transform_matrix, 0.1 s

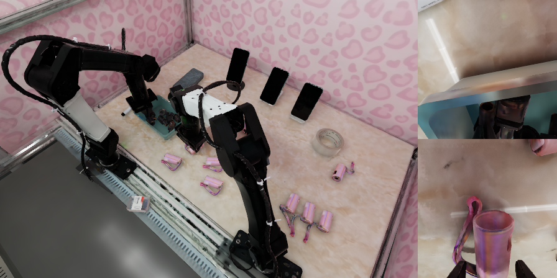R 195 74 37, 1 2 -100, -20 -98 -2, 40. L 218 315 41, -1 -3 -100, 92 -39 0, 0. Camera -169 -224 733, 49 31 -81, 53 -84 0
right matrix: 0.980 -0.201 0.011 0.195 -0.201 -0.979 0.016 0.074 0.008 -0.018 -1.000 0.037; gripper: 0.040
left matrix: 0.394 0.919 -0.014 0.218 0.919 -0.394 -0.025 0.315 -0.028 -0.003 -1.000 0.041; gripper: 0.000

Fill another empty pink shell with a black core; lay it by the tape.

right matrix: 0.980 -0.201 -0.006 0.197 -0.201 -0.980 -0.004 0.073 -0.005 0.005 -1.000 0.021; gripper: 0.039
left matrix: 0.378 0.926 -0.008 0.218 0.926 -0.379 -0.003 0.320 -0.006 -0.006 -1.000 0.036
